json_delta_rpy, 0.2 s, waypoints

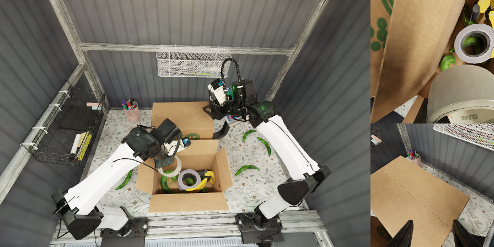R 394 -74 385, 63 56 -54, 65 -76 -4, 53. L 215 117 280, 35 -15 -93, -89 -36 -28, 11. Camera -120 69 897, 63 -5 -77, -4 -100 3

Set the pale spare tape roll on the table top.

{"right": {"position": {"x": -9.3, "y": -25.5, "z": 19.9}, "rotation": {"roll": 0.5, "pitch": 0.0, "yaw": 0.5}, "grip": 0.58}, "left": {"position": {"x": 5.5, "y": 24.9, "z": 30.5}, "rotation": {"roll": -4.5, "pitch": 0.9, "yaw": 7.2}, "grip": 0.00}}
